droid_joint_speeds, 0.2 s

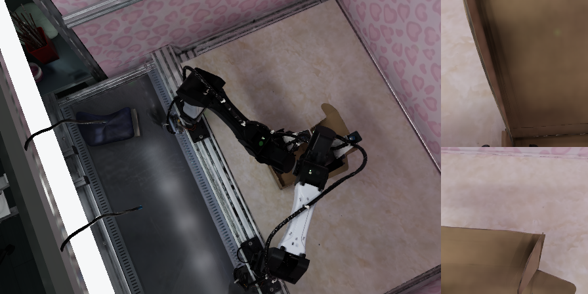R joints 45 93 89 -44 32 30, 364 -61 251, 77 3 -64, 5 -100 1, 24. L joints -61 95 58 -19 -50 -38, 296 40 123, 84 7 -54, -1 -99 -15, 24. Camera -79 -133 1386, 9 20 -98, 91 -42 0

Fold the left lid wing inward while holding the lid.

[0.04, -0.07, 0.00, -0.07, 0.00, 0.01, 0.73, -0.08, -0.05, 0.03, -0.18, -0.05, -0.12, 0.73]
